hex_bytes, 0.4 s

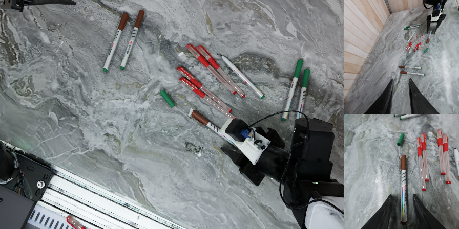R 127 731 48, -59 70 40, 59 4 80, 41. L -170 536 283, 80 60 2, -17 27 -95, 29. Camera 746, 0 99 14, 100 0 0

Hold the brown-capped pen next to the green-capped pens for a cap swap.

8008008007FA8138058B9800800800800800800ADF
